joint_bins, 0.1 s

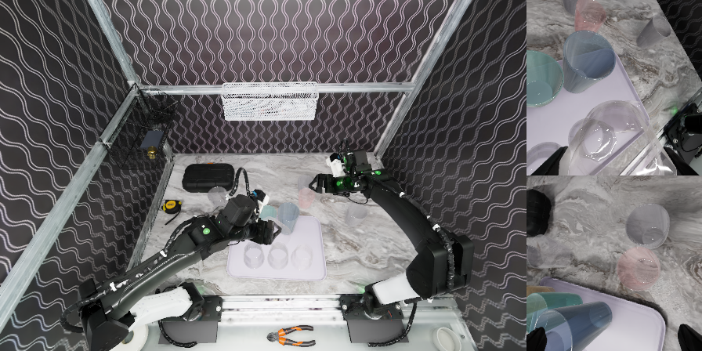R joints 14 86 76 -45 -19 16, 365 -161 212, 46 45 -77, 16 -89 -42, 93. L joints -50 61 56 -36 9 -31, 193 41 233, 37 -65 -66, -48 -74 47, 70. Camera -123 58 881, 63 0 -77, -1 -100 -1

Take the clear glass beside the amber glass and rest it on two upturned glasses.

131 133 126 133 139 120 255 120 133 134 118 117 131 179
